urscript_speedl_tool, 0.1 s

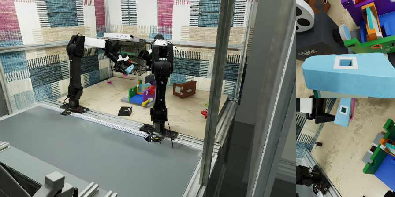R -37 291 1291, -59 55 60, 74 66 13, 92. L -151 370 1485, 74 65 -16, -52 41 -75, 60. Camera 576, 0 37 93, 100 0 0

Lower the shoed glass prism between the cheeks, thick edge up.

speedl(in_tool([-0.015, 0.014, 0.015, 0.01, -0.22, 0.66]), a=5) # right
rq_move(0) # right
speedl(in_tool([0.124, 0.057, 0.058, -0.11, -0.14, 0.65]), a=5) # left
rq_move(130) # left
